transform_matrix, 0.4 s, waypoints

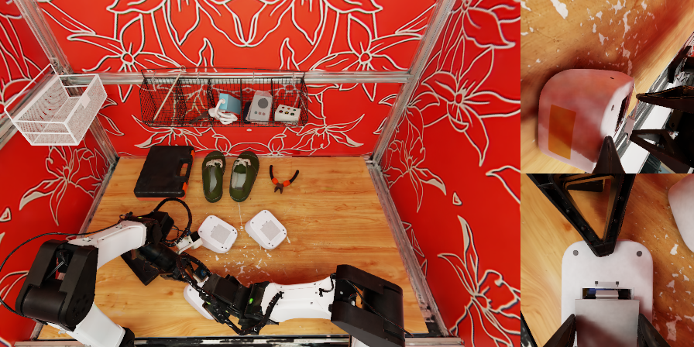R 151 83 58, 37 52 -77, 81 -58 0, 53. L 192 146 67, -27 -66 -70, -25 -65 71, 0. Camera -110 -45 873, 67 0 -75, 0 -100 0
right matrix: 0.451 0.811 0.372 0.151 0.621 -0.584 0.522 0.083 0.641 -0.004 -0.767 0.058; gripper: 0.053
left matrix: 0.929 -0.254 -0.270 0.192 -0.370 -0.653 -0.660 0.146 -0.009 0.713 -0.701 0.067; gripper: 0.000

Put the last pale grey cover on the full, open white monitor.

right matrix: 0.455 0.811 0.368 0.154 0.637 -0.585 0.502 0.087 0.622 0.006 -0.783 0.048; gripper: 0.012
left matrix: 0.925 -0.261 -0.277 0.190 -0.379 -0.681 -0.626 0.152 -0.025 0.684 -0.729 0.058
